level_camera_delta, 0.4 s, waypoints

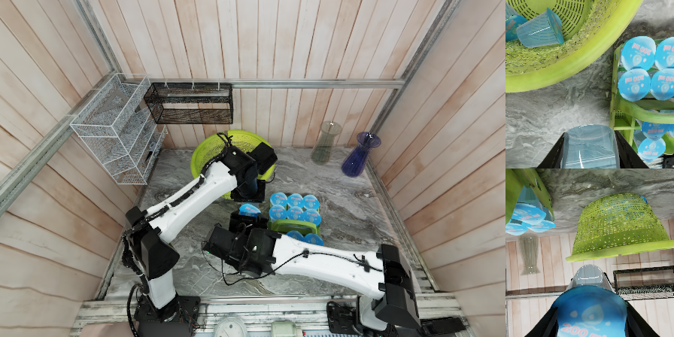R -13 575 289, 3 50 87, -99 -12 10, 57. L -6 587 354, 9 97 22, 99 -7 -10, 42. Camera 799, 0 77 64, 100 0 0

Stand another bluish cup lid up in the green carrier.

R501499499500501500459 L499501500500500501534
